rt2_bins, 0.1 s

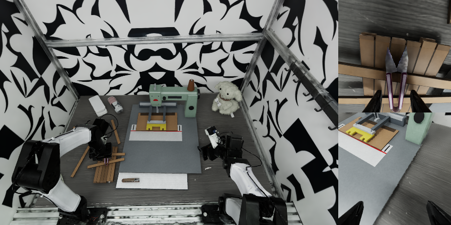R 295 -261 106, 71 39 -58, 48 -88 0, 89. L 265 260 35, -1 0 -100, 18 -98 0, 38. Camera -132 -77 875, 64 0 -77, -2 -100 -2

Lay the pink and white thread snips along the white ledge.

0 128 128 128 128 128 128 0 128 128 128 128 128 129 169
